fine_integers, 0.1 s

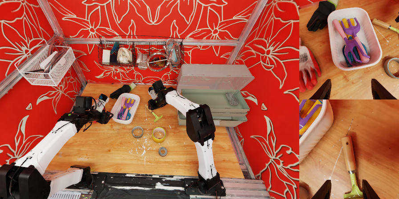R 444 -30 82, 29 35 -89, 50 -85 -17, 46. L 323 235 163, 63 -29 -72, -42 -91 1, 60. Camera -98 -34 794, 65 3 -76, 4 -100 -1
44387,-3043,8247,-27302,-6827,-5486,4572,32332,23529,16304,27073,-5852,10841,5996

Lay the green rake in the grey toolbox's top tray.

45022,-2098,7912,-26382,-7711,-4699,4560,32321,23527,16289,27058,-5856,10829,5985
